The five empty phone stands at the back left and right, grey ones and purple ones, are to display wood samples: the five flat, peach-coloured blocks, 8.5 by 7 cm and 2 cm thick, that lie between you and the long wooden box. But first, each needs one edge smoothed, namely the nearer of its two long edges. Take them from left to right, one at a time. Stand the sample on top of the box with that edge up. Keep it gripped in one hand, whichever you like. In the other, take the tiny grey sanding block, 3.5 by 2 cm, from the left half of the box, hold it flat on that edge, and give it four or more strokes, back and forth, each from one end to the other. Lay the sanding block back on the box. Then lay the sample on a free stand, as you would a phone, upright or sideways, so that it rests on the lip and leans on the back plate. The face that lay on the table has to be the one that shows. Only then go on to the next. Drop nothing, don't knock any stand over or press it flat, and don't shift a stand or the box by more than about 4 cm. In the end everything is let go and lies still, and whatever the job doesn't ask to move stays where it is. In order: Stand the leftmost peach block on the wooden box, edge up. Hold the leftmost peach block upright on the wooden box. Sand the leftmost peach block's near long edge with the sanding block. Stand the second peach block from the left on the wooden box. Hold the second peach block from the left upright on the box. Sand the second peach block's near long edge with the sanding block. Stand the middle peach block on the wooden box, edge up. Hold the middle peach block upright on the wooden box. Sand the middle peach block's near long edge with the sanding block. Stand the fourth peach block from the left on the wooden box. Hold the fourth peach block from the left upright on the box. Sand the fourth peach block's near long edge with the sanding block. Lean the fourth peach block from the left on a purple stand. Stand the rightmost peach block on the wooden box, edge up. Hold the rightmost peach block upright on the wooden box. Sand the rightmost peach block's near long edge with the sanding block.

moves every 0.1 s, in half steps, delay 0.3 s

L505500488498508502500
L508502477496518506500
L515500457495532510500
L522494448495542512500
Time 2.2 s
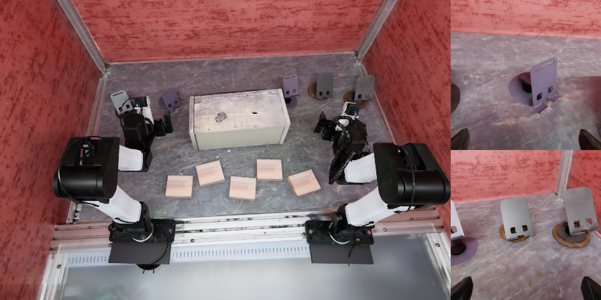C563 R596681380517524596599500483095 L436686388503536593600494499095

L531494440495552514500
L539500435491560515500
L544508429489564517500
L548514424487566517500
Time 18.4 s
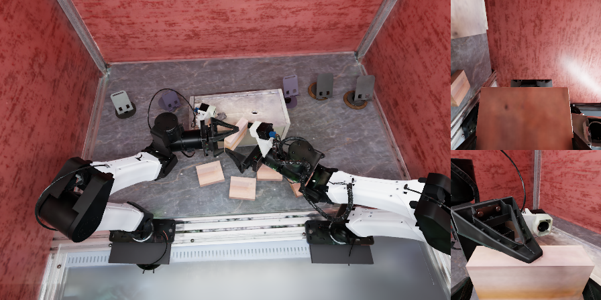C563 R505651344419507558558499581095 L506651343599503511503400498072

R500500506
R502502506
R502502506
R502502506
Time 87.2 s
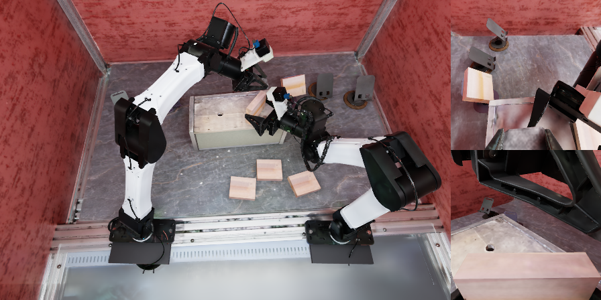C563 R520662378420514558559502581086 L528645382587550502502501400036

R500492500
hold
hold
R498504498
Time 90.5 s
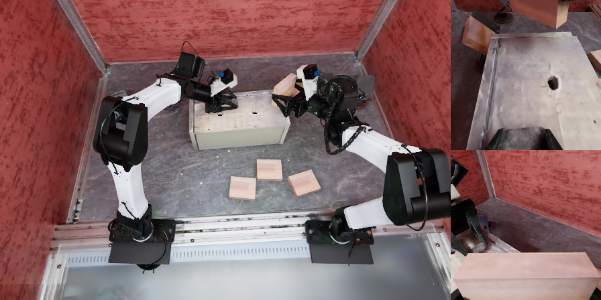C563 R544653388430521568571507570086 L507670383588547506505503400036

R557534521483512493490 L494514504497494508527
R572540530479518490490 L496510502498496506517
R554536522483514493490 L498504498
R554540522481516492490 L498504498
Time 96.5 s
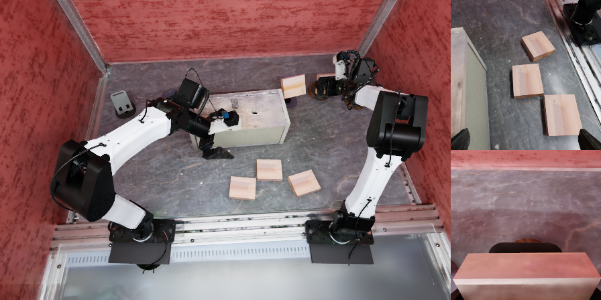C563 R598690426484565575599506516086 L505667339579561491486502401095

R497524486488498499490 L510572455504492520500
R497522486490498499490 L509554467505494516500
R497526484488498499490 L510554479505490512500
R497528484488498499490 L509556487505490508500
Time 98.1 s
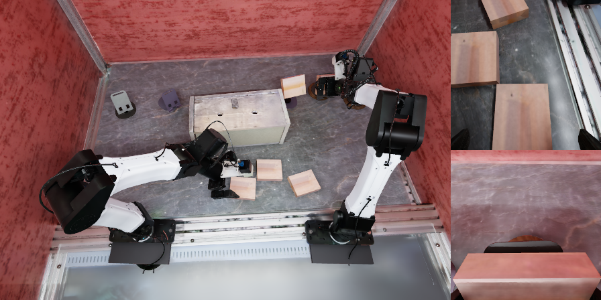C563 R598692426485567572599505516086 L508691319568573493488501401095

R495532482486498501490 L502528506502498506500
R495528484488498501490 L500522506502498506500
R497522486492498501490 L500520506502498506500
R497518490494498502490 L498522504502498506500
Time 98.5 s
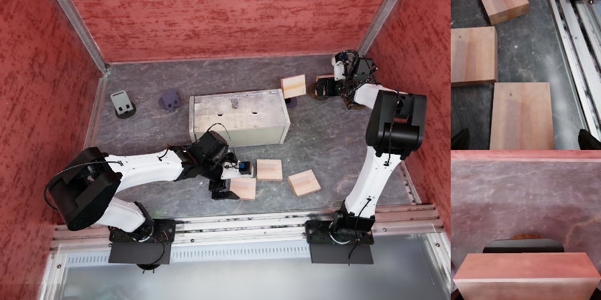C563 R598693425485568571599505516086 L508694319568573493488501401095

R497514492 L498522504502498506500
R496512494 L498518504502498506500
R496512494 L498512504
R496512494 L500504502
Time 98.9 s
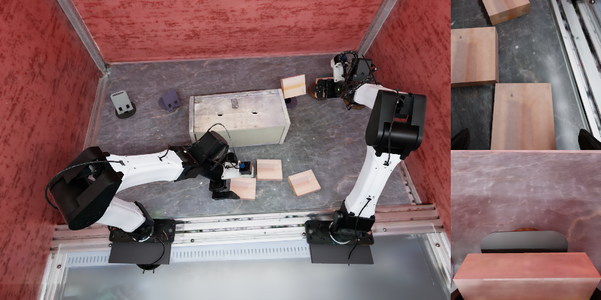C563 R598694424485570569599505516086 L509694320568573493488502401095

R496510494
R496510494
R496510494
R496510494
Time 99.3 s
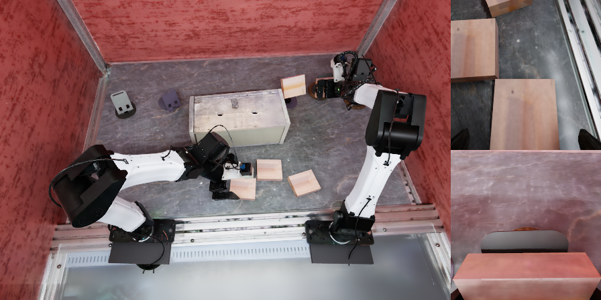C563 R598694424485571569599505516086 L508697320566574494489502401095

R496510494
R498510494
R496510494
R498510494
R498510494
R496510494
R498510494498500502514 L514508505502500496500
R498508496498500502510 L525514512507498492500
R498508496498500502509 L527528508504498494500
R503480508 L524536506502498496500
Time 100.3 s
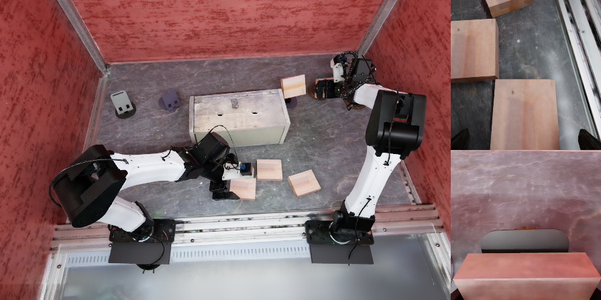C563 R598695424485571569598505517086 L508697320567574495489502401095

R509440515518502495500 L518530505
R511426509522502496500 L514524505502498498500
R515418493526502498500 L510514503
R517410487530502498500 L510512503502500498500
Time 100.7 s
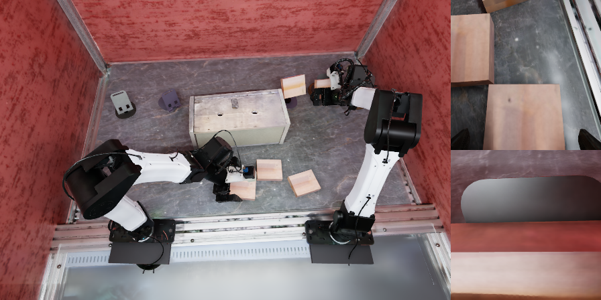C563 R597703420482576562598509517094 L511702320567574494489502401095

R517408489532502499500 L506512500500500500500
R522418506530504496500 L504510502
R523424508528504496500 L504502502
R521432508528504496500 L504498504
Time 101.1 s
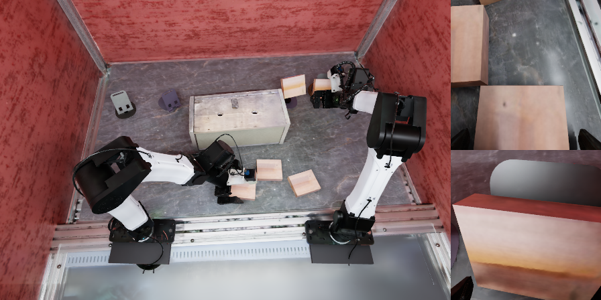C563 R596701416481575563598510518094 L512705319567574494489502401095

R522434502526504498500 L502498504
R522430506526504496500 L502498504
R523426510528504496500 L502498502
R521428508528504496500
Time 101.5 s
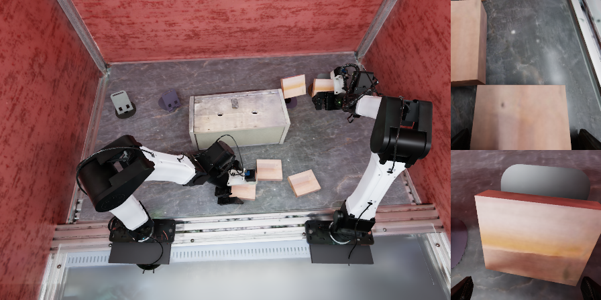C563 R596698412480571568598509518094 L512707319566575493489501401095

R522430506526504496500
R521436510524504496500
R519438516522504496500
R519440518520504496500
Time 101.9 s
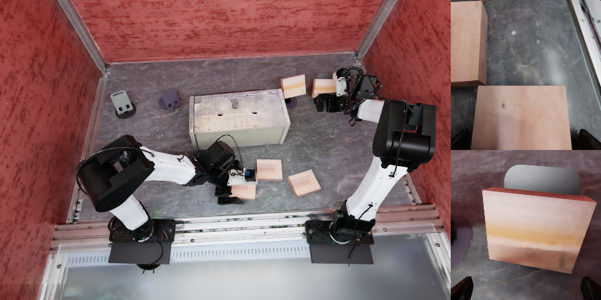C563 R597696410480568570598509518094 L512707319566574494489501401095

R519444518520504496500
R519444518518504495500
R519444518518504495500
R515450515516504495500
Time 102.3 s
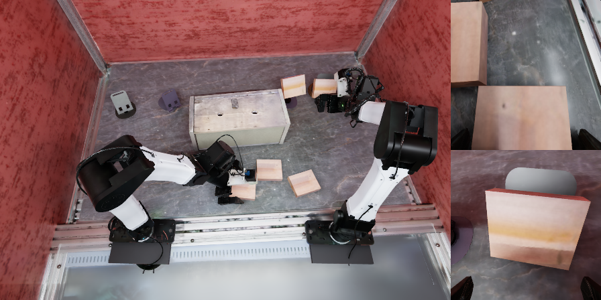C563 R597695410480567572598509519094 L512707319567574494489501401095

R511466513512502497500
R505486508506502498500
R504500502
hold
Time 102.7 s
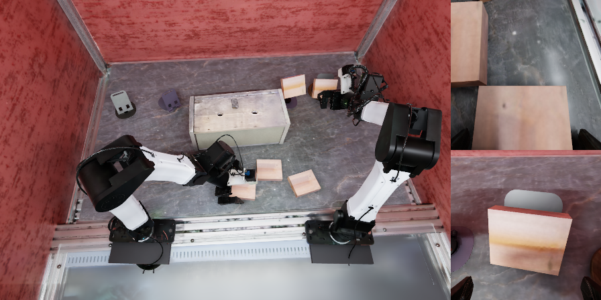C563 R599689411482562576598507518094 L512707319566574494489502401095

R502504500
R502504500
R502504500
R502504500
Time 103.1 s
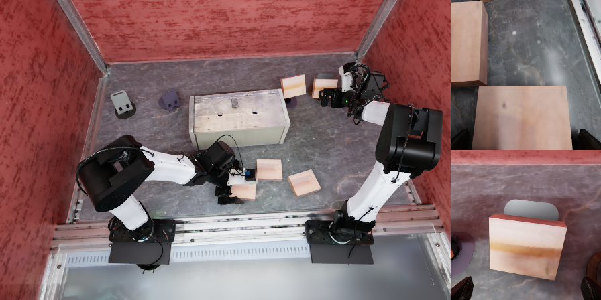C563 R599687412482560578598506518094 L512707319566574494489502401095

R502504500
R502504500
R502504500
R500504500
L500500500500500500460
L500500502500500500460
L500500500500500500460
L500500498500502500460
L500500498500502500460
L500500500500500500460
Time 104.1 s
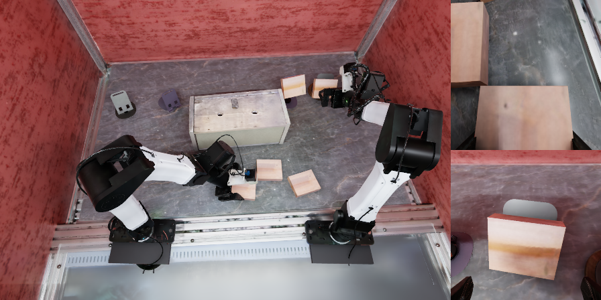C563 R599687412483560578598506517094 L512707319567574494489502401072

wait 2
L490476497
L483452493
L476424494492498497490
L476406498487494491490
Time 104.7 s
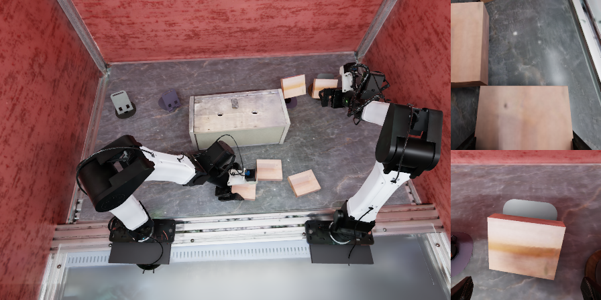C563 R599687412483560578598506517094 L512707319566575494489502401072

L480422500485494493490
R489494481502494502500 L488434501473490488490
R477486462506486504500 L494442500461488485490
R463476439509478507500 L500444506457484481490
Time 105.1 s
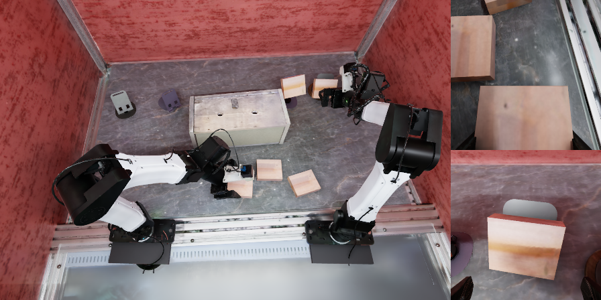C563 R599687412483560578598506517094 L509697319567574495492501400072

R454456424515472507500 L508438507458484477490
R459440441522472504500 L512442503466490477490
R452436444524470504500 L514440503468490477490
R447442440524470504500 L514440505468490477490
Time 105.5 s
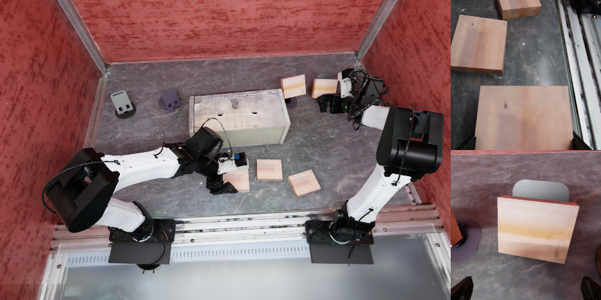C563 R597690407479562576598509519094 L506692321570571491500488401072

R443452433520470506500 L511440507470490478490
R439452431522470506500 L511440509468488475490
R435450435521470508500 L511440509468488475490
R435456435521470508500 L513440509470488476490
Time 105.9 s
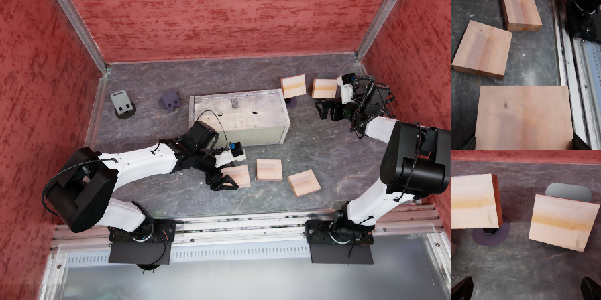C563 R590683396468555577594511532094 L506687323576564486508470405072

R431456434521470508500 L513438511470488474490
R427456434522470506500 L513436513470488474490
R425460436520470506500 L511438513472490474490
R423458436519472508500 L509438511472490474490
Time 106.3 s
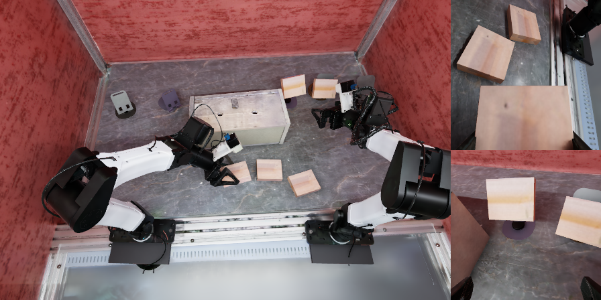C563 R583677387458548577590512542094 L506683325581557484514455412072

R425462434519472508500 L509438511472490474490
R427468434517474509500 L507440509474490474490
R427466434517474509500 L505442508472490476490
R427466434515476509500 L502446506470488476490
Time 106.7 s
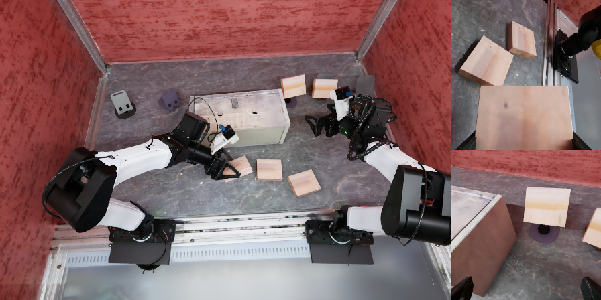C563 R573671378448541575584510553094 L507678328586549485519442421072

R431468436515478509500 L502448506472490478490
R431468434515478509500 L502450504472490478490
R431472434513480511500 L502446506472490476490
R435476439511482509500 L500448506474490476490
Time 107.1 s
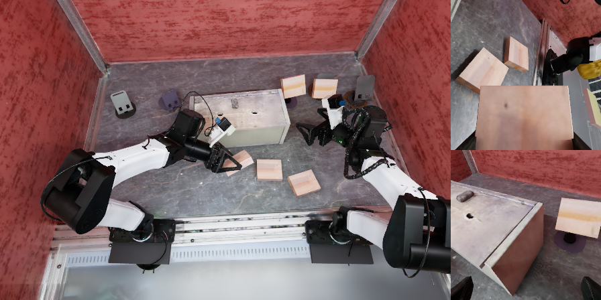C563 R562666369439533572578508563094 L507673330591540487521430431072

R436476441511484509500 L499446508472488476490
R438476445511488509500 L501444510474488476490
R444480447511490509500 L501444510476490478490
R444480449511494509500 L501442512476490478490
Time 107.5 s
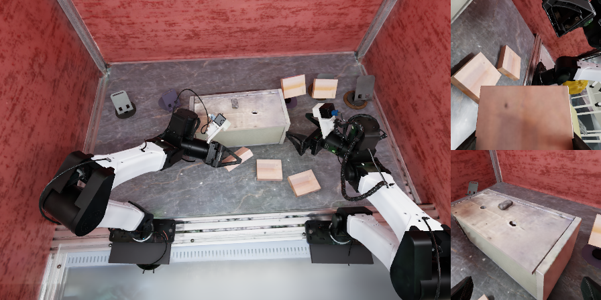C563 R551661359429525566569507572094 L507669333594532489521419445072

R444480453511498507500 L499442512476488476490
R445480458511498507500 L497446510478488478490
R447478462511502507500 L497446510478488478490
R449480466511506507500 L497442514478486478490
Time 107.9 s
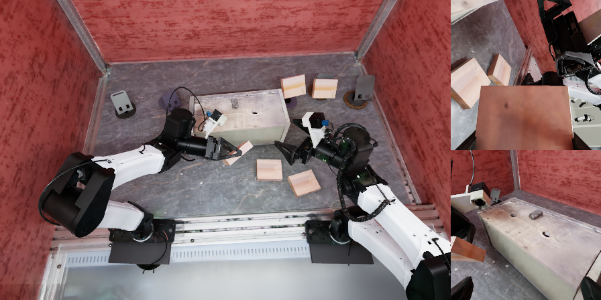C563 R539657350422519560562505578094 L508665335597524494519410460072

R450480468511508507500 L497444516480486478490
R452478478511510509500 L497446518479484480490
R459478491511512509500 L496450520481482480490
R460476497511512511500 L494454520485482483490
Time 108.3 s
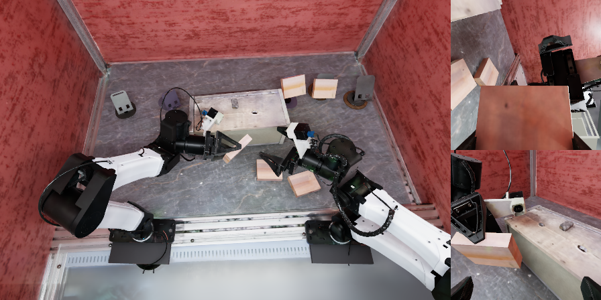C563 R528654342418515555556503583094 L508661337599517497515405474072

R468472501511512511500 L495458518489484485490
R484464505513512513500 L495462514495488488490
R487454513515510515500 L495464512497490488490
R486454519513508515500 L495468510499490490490
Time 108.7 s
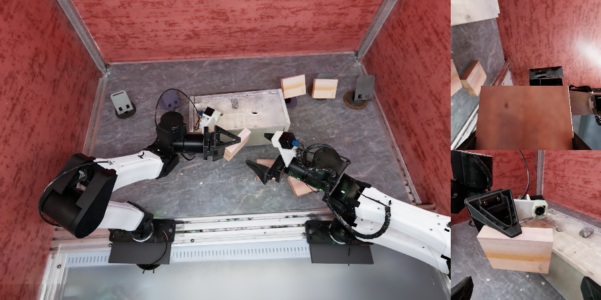C563 R518655336417515554555501584094 L507657339599510502510401489072

R483460517511504513500 L495470510499492490490
R481456513511502513500 L495470510501492490490
R481452509511502515500 L495472508503492490490
R481456509511500513500 L495472508503492490490
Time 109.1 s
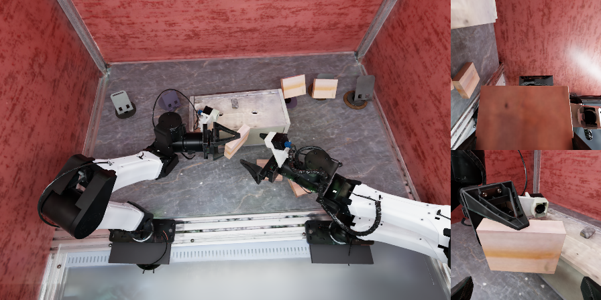C563 R516655337419514557558499582094 L507655340600508505508400495072

R483458509511500513500 L495474508503492492490
R485460507509500513500 L495474508503492492490
R490460505509500513500 L496474506505494492490
R494460502509500513500 L496476504507494492490
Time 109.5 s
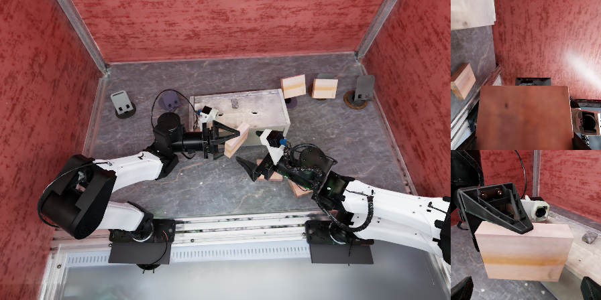C563 R513655339419514558558499581094 L507654341600506507506400500072

R496462500509500511500 L496476504509496493490
R498464500509502511500 L496478502510496495490
R498464500509502511500 L498478502510496495490
R498464500509500511500 L498480502508496495490
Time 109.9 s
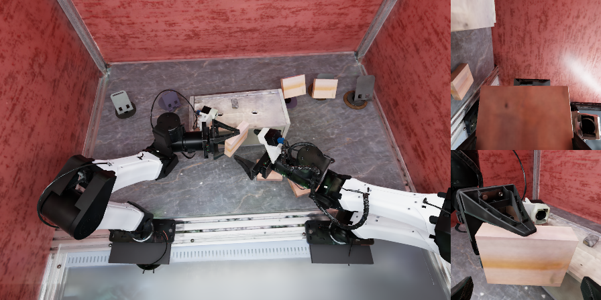C563 R511655340419513558558499581094 L507653342599506508505400502072

R498468500507500509500 L498488502506498496490
R498476500506500506500 L500496502
R500486498
R502494498
